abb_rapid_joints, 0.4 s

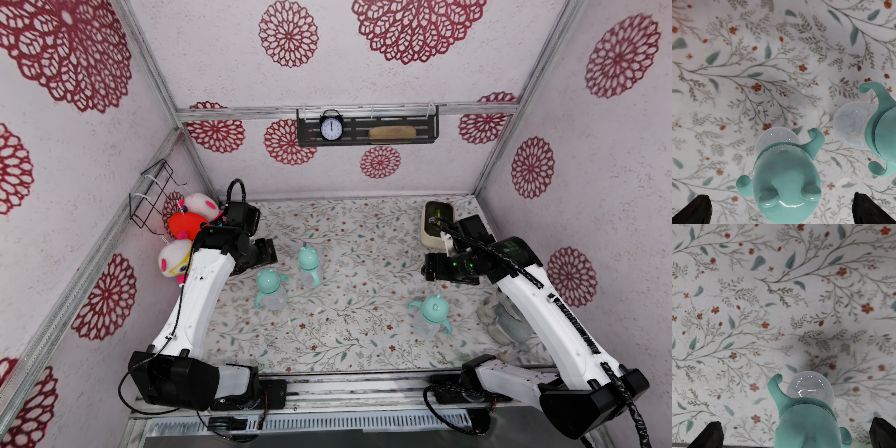R joints 18 67 76 -75 -1 24, 233 -220 241, 39 14 -91, -5 -98 -18, 82. L joints -8 78 82 -72 -4 -24, 292 278 236, 40 2 -92, 26 -96 9, 81. Camera -138 54 895, 64 0 -76, -3 -100 -2
T_ROB_R: MoveAbsJ [18.4,67.4,75.8,-74.8,-1.3,24.1], vmax, fine, tool0;
T_ROB_R: g_MoveTo 81.9;
T_ROB_L: MoveAbsJ [-7.6,77.7,81.7,-71.8,-4.0,-23.8], vmax, fine, tool0;
T_ROB_L: g_MoveTo 81.4;

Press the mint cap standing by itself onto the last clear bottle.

T_ROB_R: g_MoveTo 82.6;
T_ROB_L: MoveAbsJ [0.0,73.5,76.3,-59.2,-0.2,-13.8], vmax, fine, tool0;
T_ROB_L: g_MoveTo 82.5;
